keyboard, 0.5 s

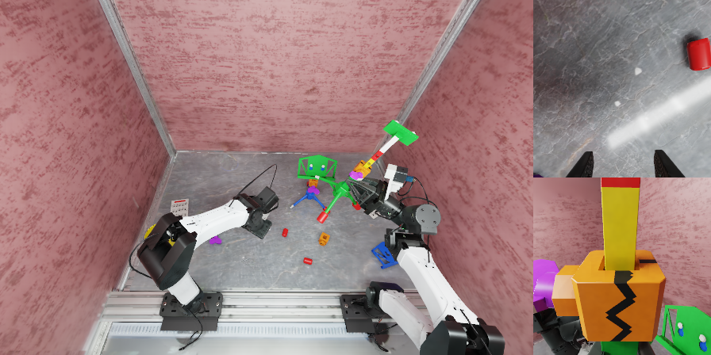R 261 480 385, -80 -23 56, 53 19 83, 20. L -12 773 369, 11 97 20, 85 1 -53, 47. Camera 863, 2 78 63, 100 -3 0

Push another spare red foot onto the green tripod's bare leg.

R> d1 w1 e1 x19 L> d53 f20 s3 i1 q6 l1
